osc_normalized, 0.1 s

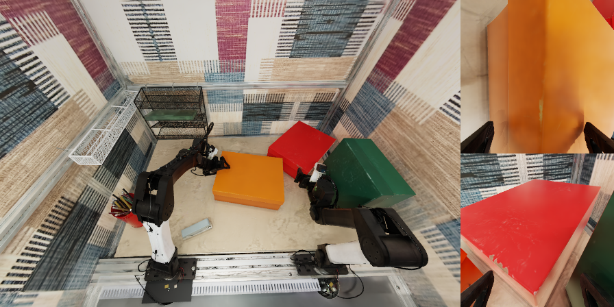R 375 -344 116, 95 -21 -22, -23 -97 -7, 93. L 416 99 99, 15 -67 -72, -11 -74 66, 93. Camera -42 57 796, 63 -1 -78, -3 -100 -1

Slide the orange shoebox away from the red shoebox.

[0.009, 0.017, -0.035, -0.015, 0.050, 0.017, -1.00, -0.002, 0.020, 0.016, -0.011, -0.004, -0.001, -1.00]
